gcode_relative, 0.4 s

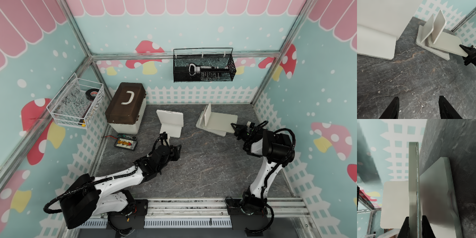R 471 -326 75, 86 46 -20, -14 -17 -98, 12. L 272 59 145, 76 -47 -44, -25 -85 47, 49. Camera -125 45 883, 63 0 -78, 0 -100 0

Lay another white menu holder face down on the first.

T1 G91 G1 X2.0 Y2.7 Z-10.2 A0.2 B0.2 C0.1 S0.0
T2 G91 G1 X0.0 Y0.0 Z0.0 A0.0 B0.0 C0.0 S50.2
